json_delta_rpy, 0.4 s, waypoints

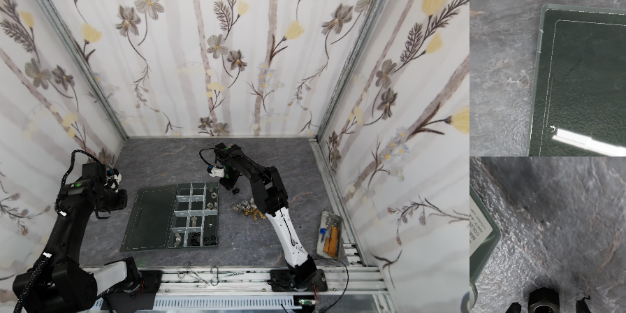R 405 -50 23, 2 3 -100, 92 -40 0, 35. L 238 365 162, 32 5 -95, 16 -99 0, 20. Camera -130 -74 887, 64 0 -77, -1 -100 0

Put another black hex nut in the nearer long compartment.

{"right": {"position": {"x": -5.0, "y": -1.4, "z": -8.6}, "rotation": {"roll": -0.5, "pitch": 1.0, "yaw": -0.8}}, "left": {"position": {"x": 0.1, "y": 0.1, "z": 0.1}, "rotation": {"roll": -0.1, "pitch": 0.0, "yaw": -0.1}, "grip": 0.21}}
